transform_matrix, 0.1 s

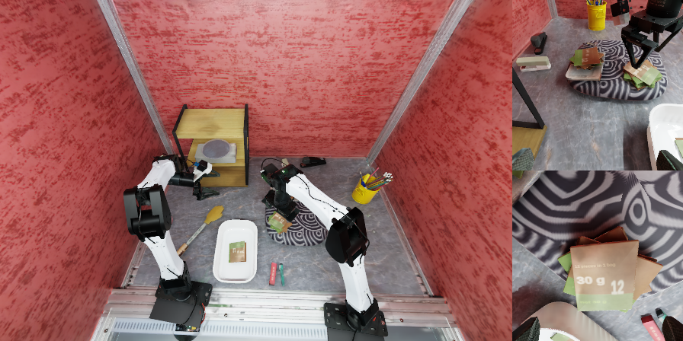R 305 -18 130, 0 1 -100, -54 -84 -1, 86. L 362 249 206, 22 -91 -36, -97 -23 -1, 87. Camera -118 13 883, 64 10 -76, 14 -99 -1
right matrix: 0.839 -0.544 -0.001 0.305 -0.544 -0.839 0.009 -0.018 -0.006 -0.007 -1.000 0.130; gripper: 0.086
left matrix: 0.072 -0.973 0.219 0.362 -0.349 -0.230 -0.908 0.249 0.934 -0.011 -0.356 0.206; gripper: 0.087

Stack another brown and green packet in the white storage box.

right matrix: 0.844 -0.536 -0.002 0.308 -0.536 -0.843 -0.033 -0.022 0.016 0.029 -0.999 0.116; gripper: 0.076
